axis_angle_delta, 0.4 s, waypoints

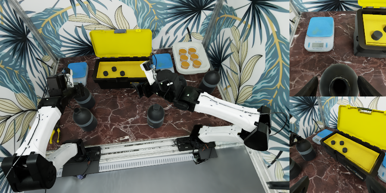R 245 -46 294, 74 59 -33, 61 -79 -5, 89. L 313 303 186, 76 0 -65, 0 -100 0, 62. Camera -181 -28 852, 51 -4 -86, -10 -99 -2

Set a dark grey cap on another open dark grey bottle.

right position: -3.4 12.2 0.7; rotation: 0.56 -0.46 0.69 16.7; gripper: 9.0
left position: 1.5 -0.5 6.8; rotation: -0.04 0.62 -0.79 1.8; gripper: 6.2
